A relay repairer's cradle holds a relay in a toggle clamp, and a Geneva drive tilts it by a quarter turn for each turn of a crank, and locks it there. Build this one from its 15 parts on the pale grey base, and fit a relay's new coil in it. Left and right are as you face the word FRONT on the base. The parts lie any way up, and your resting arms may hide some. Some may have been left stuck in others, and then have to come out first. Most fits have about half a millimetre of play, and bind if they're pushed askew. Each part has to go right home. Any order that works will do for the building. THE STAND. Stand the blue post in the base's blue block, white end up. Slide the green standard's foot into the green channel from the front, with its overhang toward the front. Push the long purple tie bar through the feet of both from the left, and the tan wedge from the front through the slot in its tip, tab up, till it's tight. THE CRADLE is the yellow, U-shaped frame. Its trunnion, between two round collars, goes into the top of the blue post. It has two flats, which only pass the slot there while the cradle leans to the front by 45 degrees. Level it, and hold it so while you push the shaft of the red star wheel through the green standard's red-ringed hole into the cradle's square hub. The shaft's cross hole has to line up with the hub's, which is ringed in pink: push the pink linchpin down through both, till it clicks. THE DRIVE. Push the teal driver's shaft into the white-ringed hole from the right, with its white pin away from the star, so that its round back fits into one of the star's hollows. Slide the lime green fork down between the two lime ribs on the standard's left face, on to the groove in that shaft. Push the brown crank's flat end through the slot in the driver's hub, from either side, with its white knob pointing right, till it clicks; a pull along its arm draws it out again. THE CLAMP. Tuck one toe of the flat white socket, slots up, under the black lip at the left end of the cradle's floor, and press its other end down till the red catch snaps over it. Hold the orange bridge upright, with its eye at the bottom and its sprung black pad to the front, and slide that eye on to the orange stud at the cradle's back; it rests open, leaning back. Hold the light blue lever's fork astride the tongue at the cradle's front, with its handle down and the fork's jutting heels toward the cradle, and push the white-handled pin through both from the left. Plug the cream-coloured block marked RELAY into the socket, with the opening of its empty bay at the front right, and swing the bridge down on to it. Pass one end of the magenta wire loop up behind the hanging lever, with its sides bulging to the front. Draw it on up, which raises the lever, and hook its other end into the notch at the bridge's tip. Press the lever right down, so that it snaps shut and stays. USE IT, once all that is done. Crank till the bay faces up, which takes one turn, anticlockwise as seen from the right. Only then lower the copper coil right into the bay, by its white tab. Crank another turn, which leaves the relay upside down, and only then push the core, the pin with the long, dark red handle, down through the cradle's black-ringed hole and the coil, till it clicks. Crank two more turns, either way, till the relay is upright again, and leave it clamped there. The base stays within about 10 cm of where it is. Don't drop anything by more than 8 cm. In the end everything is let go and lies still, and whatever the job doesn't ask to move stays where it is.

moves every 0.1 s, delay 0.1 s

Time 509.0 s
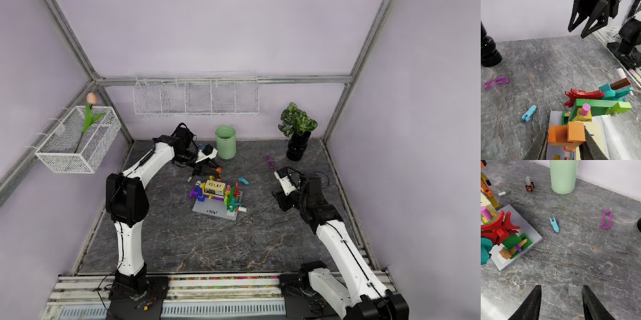C551 R536677354457560567585501553044 L480669375589543483482499402028

L500497500
hold
hold
hold
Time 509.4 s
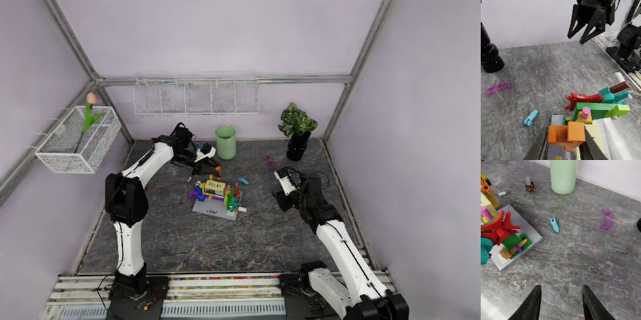C551 R536677354457560567585501553044 L480668375590539483481500402028

hold
hold
L499503500
L498504499498500502490
L498505500
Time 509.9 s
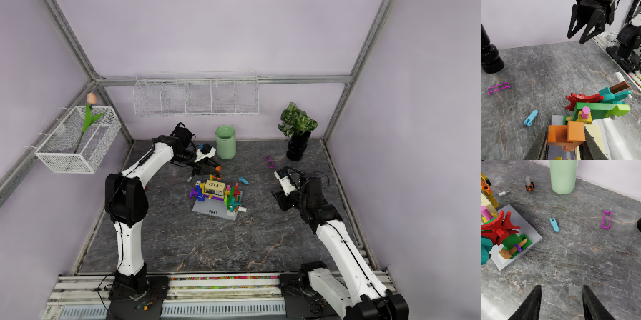C551 R536677354457560567585501553044 L480668375590539483481501402028

L497506500498500502490
L497505502
L496505503
L497504503
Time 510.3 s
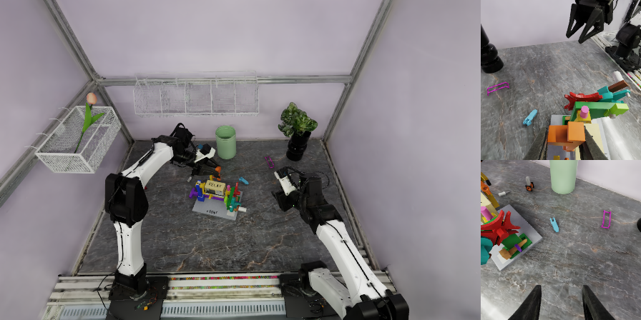C551 R536677354457560567585501553044 L480668375590539482480501402028

L497503503
L498503503
L499504503
L499504503
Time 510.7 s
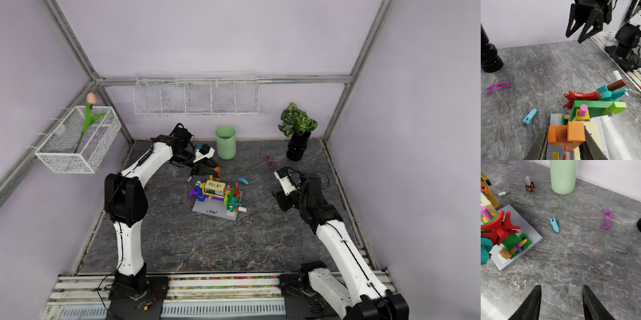C551 R536677354457560567585501553044 L479668375590540482480500402028

L500504503
L500505503
L499506503
L499508503
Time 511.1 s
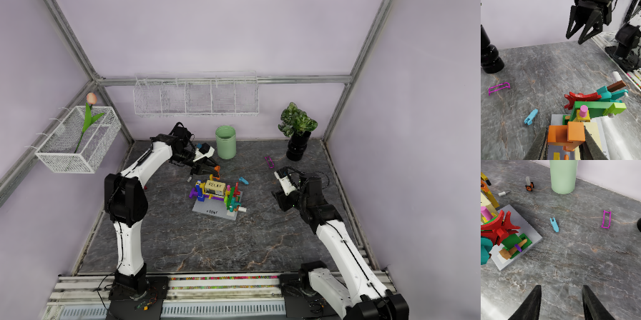C551 R536677354457560567585501553044 L479667375590540482480501402028

L499507502
L500505501
hold
hold
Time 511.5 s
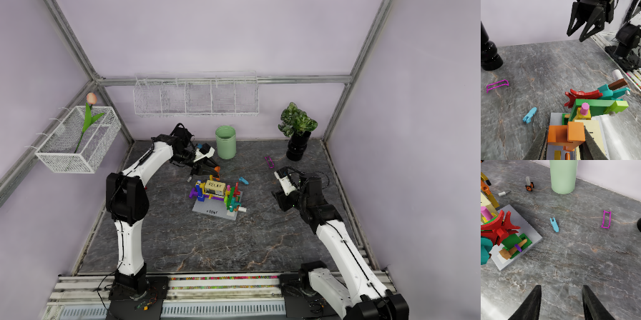C551 R536677354457560567585501553044 L479669376590540482481499402028

hold
hold
hold
L499500500
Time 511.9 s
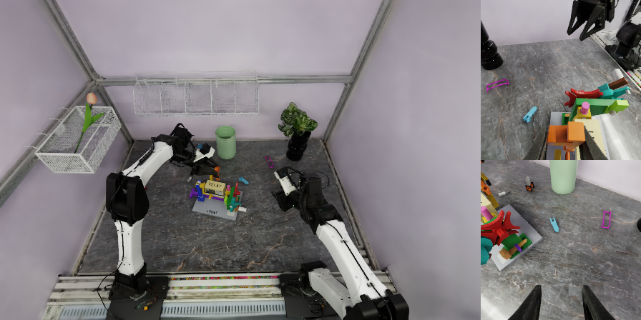C551 R536677354457560567585501553044 L479669376590540482481499402028

L497500500
L496501500
L495501500
L494501501
L495500501
L496500501
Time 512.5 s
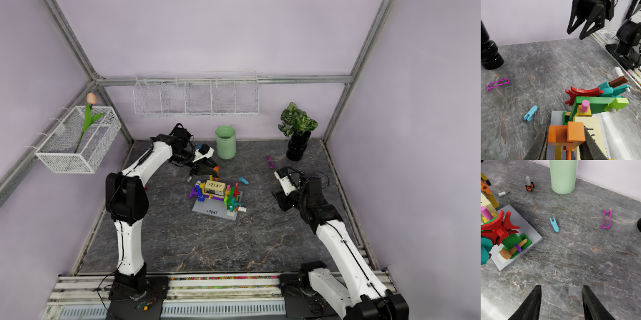C551 R536677354457560567585501553044 L478669376590541482481500402028

L498500500
hold
hold
hold
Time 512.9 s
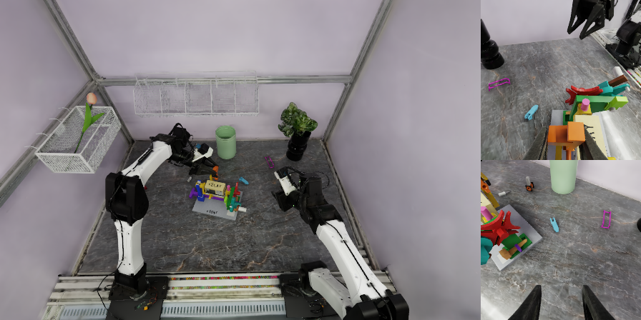C551 R536677354457560567585501553044 L477669376590541482481500402028

hold
L497501500
L494501500500500500490
L493502500
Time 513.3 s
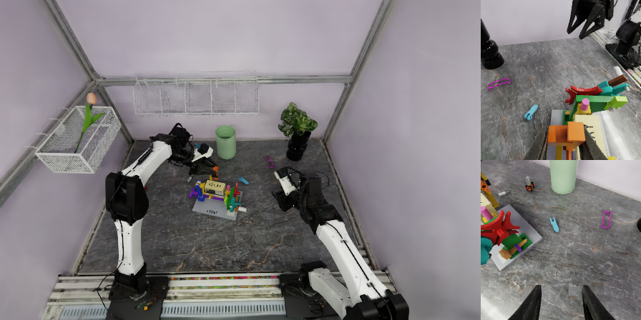C551 R536677354457560567585501553044 L477669376590541482481500402028

L493502499
L495501499
L496501499500500500490
L498500499
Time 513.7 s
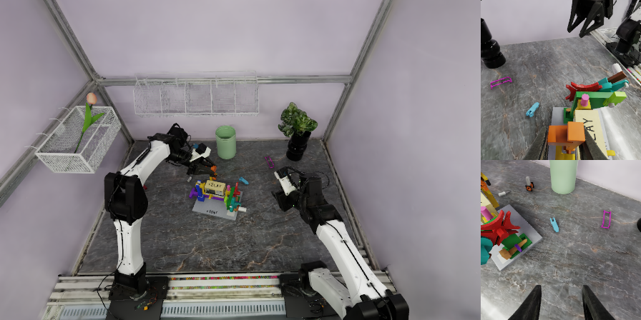C551 R536677354457560567585501553044 L475669377590541483481501402028

L500500500500499499490
L500499499
hold
hold
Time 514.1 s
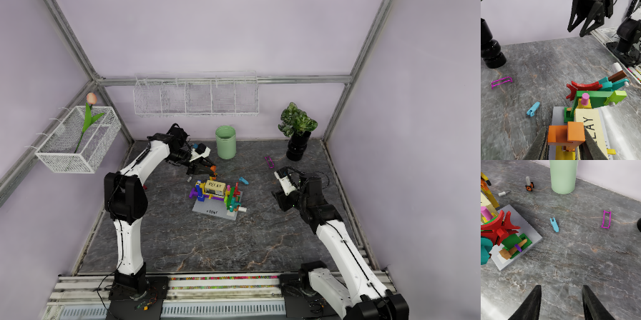C551 R536677354457560567585501553044 L475669377590541483481502402028

hold
hold
hold
hold
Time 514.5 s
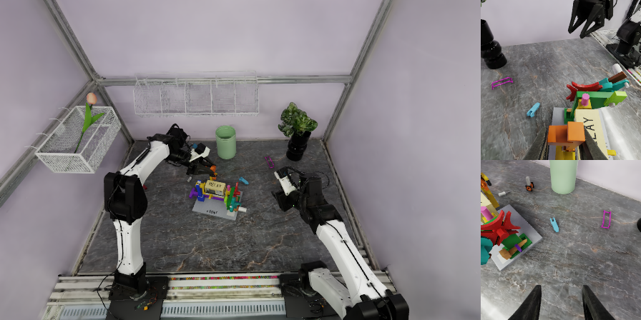C551 R536677354457560567585501553044 L474669377590539483481501402028

hold
hold
hold
hold
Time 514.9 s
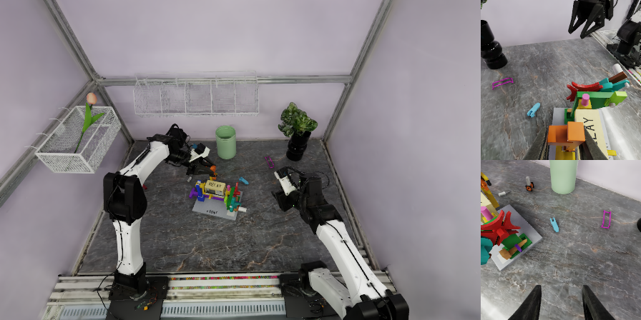C551 R536677354457560567585501553044 L474669377591539484482502402028

L497501500498501502490
L494502500497501503490
L496501500497501503490
L498503501498501500490
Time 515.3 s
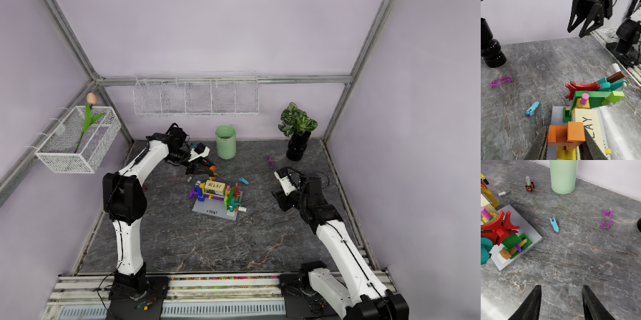C551 R536677354457560567585501553044 L474668376589541483481501402028

L499504503
L499504503
L500504503
L500504504
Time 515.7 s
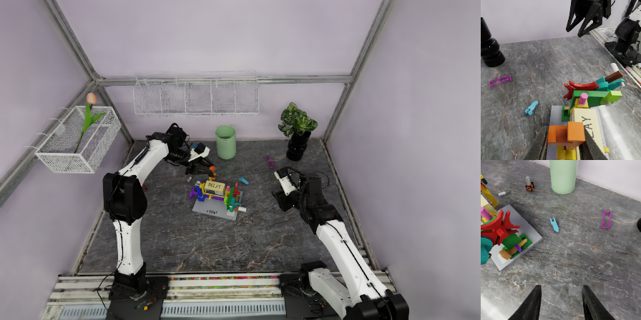C551 R536677354457560567585501553044 L474668376589542483481500402028

L499504504
L499504503
L499503502
L499502501
L499502501
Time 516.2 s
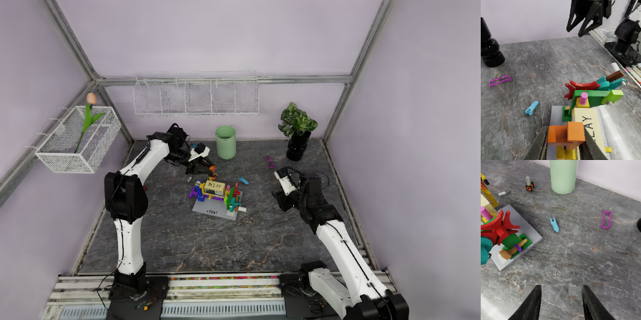C551 R536677354457560567585501553044 L474668377589541482481500402028

L500502501
hold
hold
hold
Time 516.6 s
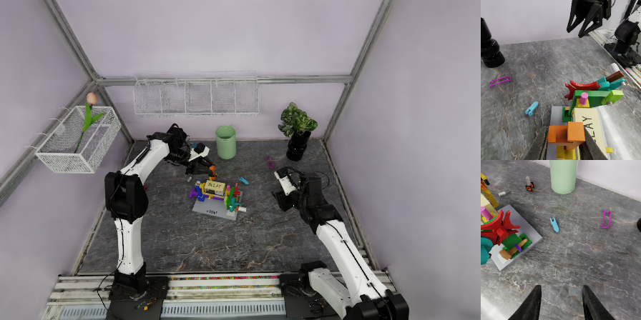C551 R536677354457560567585501553044 L474669377590540482481500402028

L501502500503499501508
L502503499507499501500
L501503497511499499500
L500501494514499500500
L500501494516500500500
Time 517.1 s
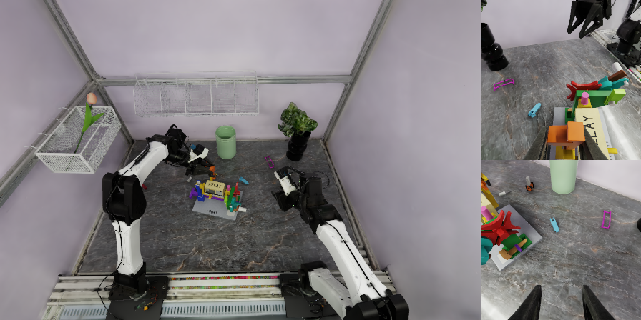C551 R536677354457560567585501553044 L474669376591538485481506402028

L500501494516500500500
L500501494516500500500
L500500493517500499500
L500500493517499499500
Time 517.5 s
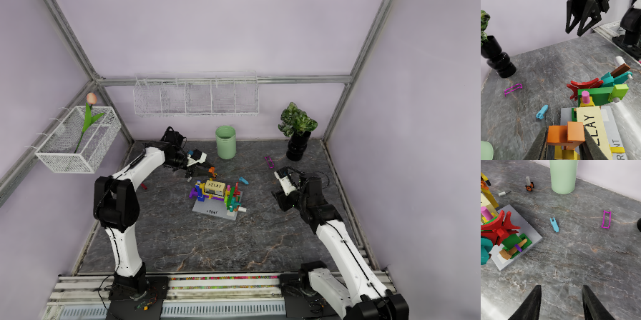C551 R536677354457560567585501553044 L473669374592537490481521404028

L500501493517499499500
L500501494516499499500
L500501494515499499500
L500501494515499499500
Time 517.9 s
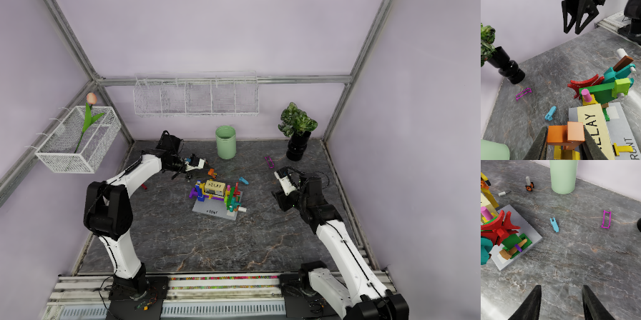C551 R536677354457560567585501553044 L473669372594535496483536408028

L500501493516499499500
L500501493516499499500
L500501493516499499500
L500501493516499498500
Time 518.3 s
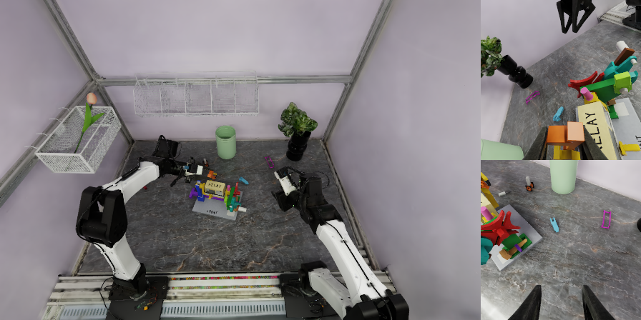C551 R536677354457560567585501553044 L472669370595532501484550415028

L500501493515499498500
L498501494515498498500
L497500495515498498500
L497501495515498498500
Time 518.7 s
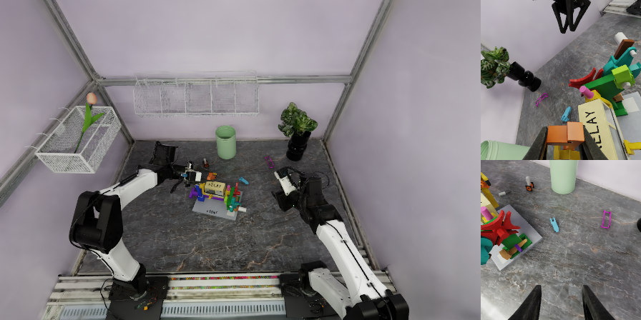C551 R536677354457560567585501553044 L472670368596529506486563423028

L497500495515498498500
L497500494516498497500
L497500494516498497500
L498500494516498497500
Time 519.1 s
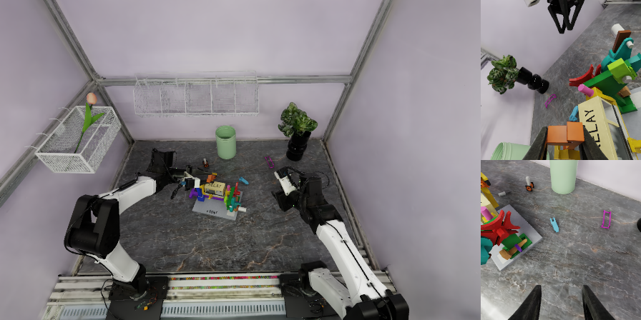C551 R536677354457560567585501553044 L471671367596524510488574434028

L498500494515498497500
L498500494515498497500
L498500494515499497500
L498500494515499497500
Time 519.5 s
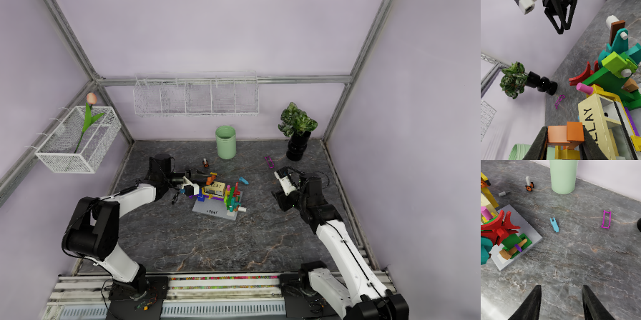C551 R536677354457560567585501553044 L471672365597519514491584446028

L498501494515499497500
L498502493514499497500
L498503494514499496500
L498504495512499497500
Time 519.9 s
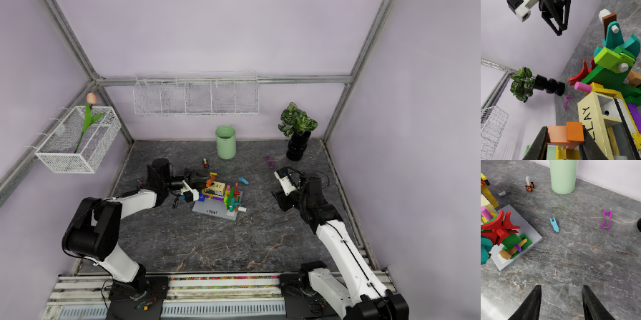C551 R536677354457560567585501553044 L471673363598515516493591458028

L498504496510499497500
L499502496506499498500
L499501497503499499500
L499500497
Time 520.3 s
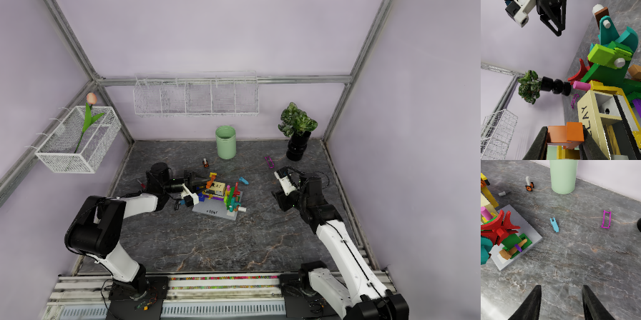C551 R536677354457560567585501553044 L470675363598511517495594467028

L499500497
L499500497
L499500497
L499500498
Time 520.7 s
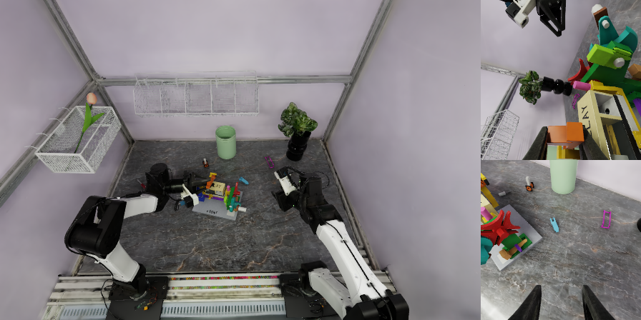C551 R536677354457560567585501553044 L470675362598510518496595469028

hold
hold
hold
hold
